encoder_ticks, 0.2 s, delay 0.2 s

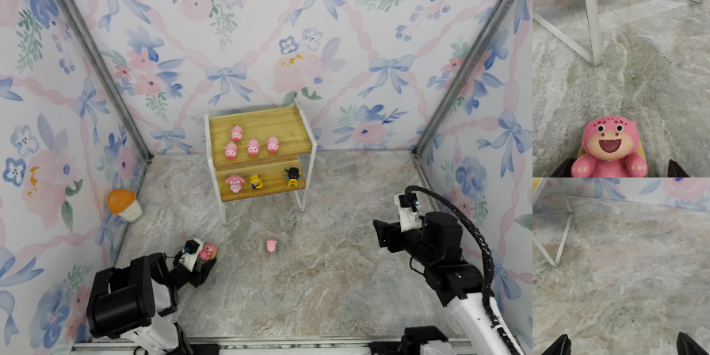R joints 3 47 40 -24 -7 -4, 297 -267 214, 83 17 -53, 20 -98 0, 71. L joints 21 95 8 48 49 32, 284 271 23, 73 -54 -42, -60 -80 1, 64. Camera -79 63 907, 61 1 -79, -1 -100 -2
2086,2588,2506,1770,1968,2001,71,2282,3126,2136,2592,2611,2415,64

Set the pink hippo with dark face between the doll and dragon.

2086,2588,2506,1770,1968,2001,70,2282,3140,2138,2614,2592,2406,52
